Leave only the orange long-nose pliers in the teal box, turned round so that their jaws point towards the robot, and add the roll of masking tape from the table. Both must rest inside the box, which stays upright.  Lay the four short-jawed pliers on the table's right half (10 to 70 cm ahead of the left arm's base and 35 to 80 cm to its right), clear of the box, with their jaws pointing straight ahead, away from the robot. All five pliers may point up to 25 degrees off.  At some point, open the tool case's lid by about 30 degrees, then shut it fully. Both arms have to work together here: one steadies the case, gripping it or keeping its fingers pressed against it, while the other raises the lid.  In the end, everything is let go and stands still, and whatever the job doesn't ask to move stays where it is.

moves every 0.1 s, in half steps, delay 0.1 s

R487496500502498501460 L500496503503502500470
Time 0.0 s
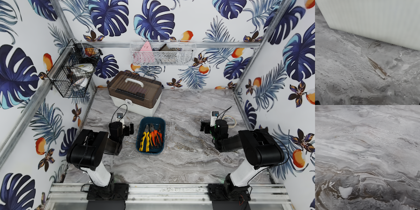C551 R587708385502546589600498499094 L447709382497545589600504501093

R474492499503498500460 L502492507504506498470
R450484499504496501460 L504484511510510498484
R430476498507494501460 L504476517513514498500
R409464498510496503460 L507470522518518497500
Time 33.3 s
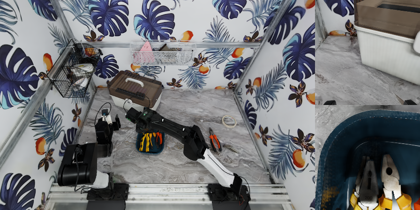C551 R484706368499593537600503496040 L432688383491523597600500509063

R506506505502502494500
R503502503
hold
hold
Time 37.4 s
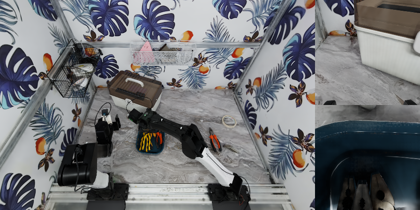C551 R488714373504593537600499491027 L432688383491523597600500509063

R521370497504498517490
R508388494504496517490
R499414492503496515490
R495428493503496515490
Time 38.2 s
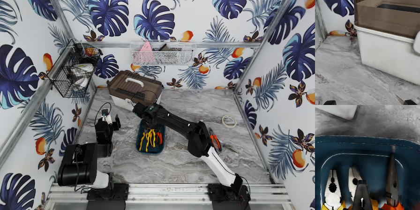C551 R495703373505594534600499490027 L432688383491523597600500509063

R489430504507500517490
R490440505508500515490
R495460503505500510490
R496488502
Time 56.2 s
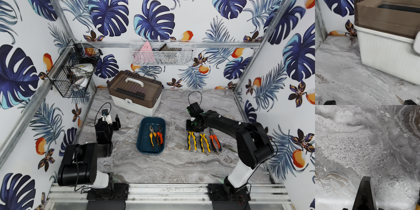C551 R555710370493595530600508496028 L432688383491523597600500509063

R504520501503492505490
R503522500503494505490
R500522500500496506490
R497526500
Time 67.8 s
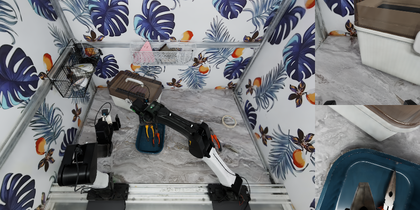C551 R488693376493589545599499516024 L432688383491523597600500509063

R499504502
R499504502
R499504502
R499504502
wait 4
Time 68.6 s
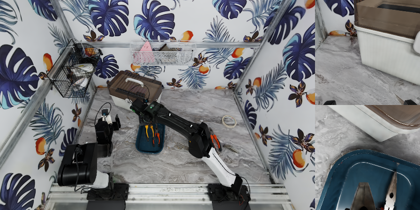C551 R488694376493589545599499516024 L432688383491523597600500509063

hold
R515502497
R530502496498502499490
R559504493497504497490
R580480495499506502490
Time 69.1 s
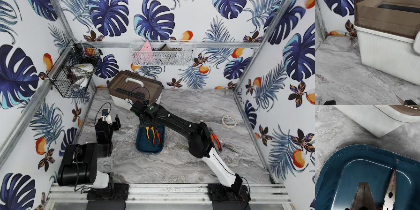C551 R490699375497591542599496516024 L432688383491523597600500509063

R606454499505510507490
R624442506506512511490
R636454504506512511490
R639472501505512507490
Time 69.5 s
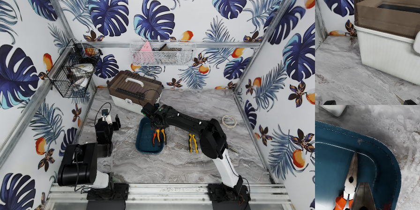C551 R508700372503592540599492510024 L432688383491523597600500509063

R622502497502510504490
R605522495499508504490
R580538495500504506490
R565544495500502506490
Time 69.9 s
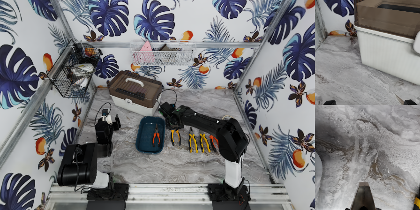C551 R530702371509592538599490502024 L432688383491523597600500509063

R544538498502502507490
R530530502503502508490
R517520504505500510490
R513516503505500510490
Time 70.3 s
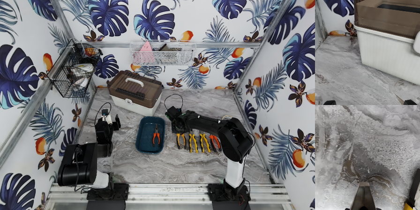C551 R538711370511593536599488500024 L432688383491523597600500509063

R510514501503498508490
R508514499502498507490
R507518498502498507490
R508522497
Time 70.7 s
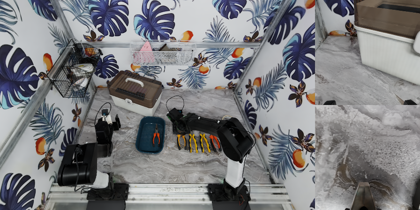C551 R539714371510592538599489500024 L432688383491523597600500509063

R508526494
R507524495
R507518495
R507516495
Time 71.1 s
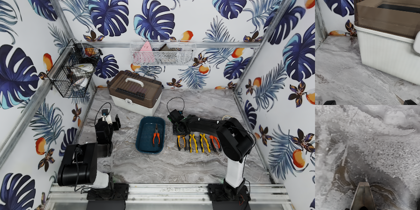C551 R539717371508592539600491499024 L432688383491523597600500509063

R509516492
R511516491
R512516489
R510516488
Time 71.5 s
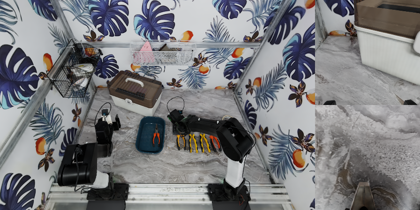C551 R539717372507591540600492499024 L432688383491523597600500509063

R509514489
R502506494
hold
hold
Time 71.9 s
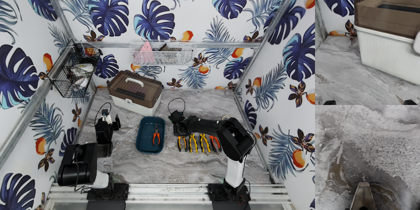C551 R540719370508592538600492500024 L432688383491523597600500509063

hold
hold
hold
R503498500501500498517
R502498501501500498517
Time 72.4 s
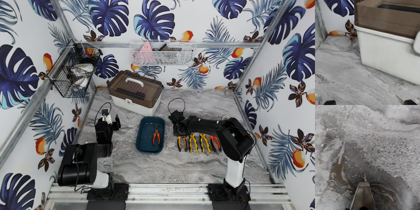C551 R540719370507592538600492500024 L432688383491523597600500509063

R502498501500500500516
hold
hold
hold
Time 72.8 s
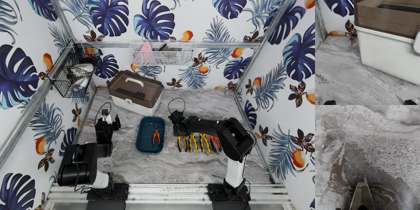C551 R540719370507592538600492500040 L432688383491523597600500509063

hold
R498484499
R497470497
R484440497499502502489
R472412499499502504489
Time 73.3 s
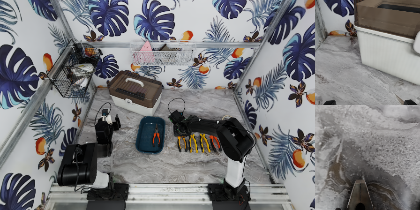C551 R540719370508592537600492500040 L432688383491523597600500509063

R437390496498502506494
R414386484495502506500
R380412468490502505500
R368454457483502501500
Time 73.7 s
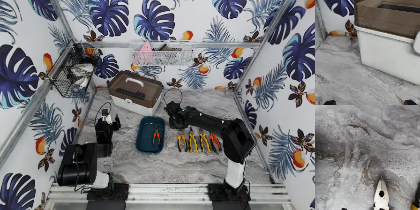C551 R529698374502591541600498501030 L432688383491523597600500509063

R379516454477506496500
R393554453475508492500
R424574466480508493500
R440578480485508495500
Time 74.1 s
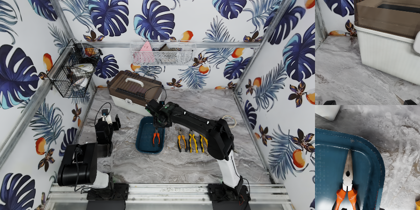C551 R507696370499593537600500502030 L432688383491523597600500509063

R467580495490506497500
R481578507493506499500
R485566508494504500500
R488556508
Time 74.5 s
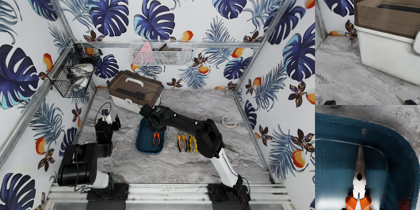C551 R502705370502594534600498500030 L432688383491523597600500509063

R492546501
R497540497
R498536496
R500534494494502498500
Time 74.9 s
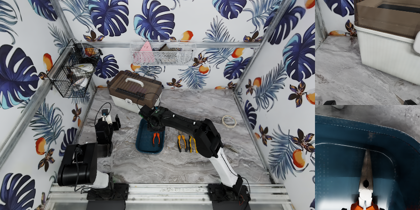C551 R500707371500594535600499500030 L432688383491523597600500509063

R502534494494502498500
R502534494494502498500
R504532493495502496500
R501520496
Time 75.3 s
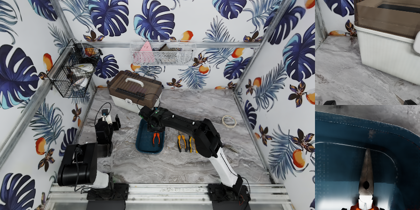C551 R500709371501594534600499500030 L432688383491523597600500509063

R500508497
hold
R497494500
R498496499
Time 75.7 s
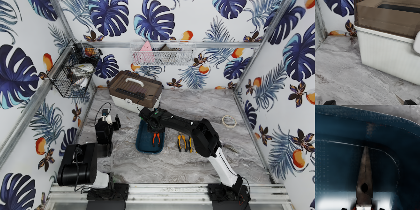C551 R501712370502595532600498499030 L432688383491523597600500509063

R498496499
R498496499
R500496500
R500496500
R500496500
R500496500
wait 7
R502506501
R502514504
R503520505
R502526507
R499528510
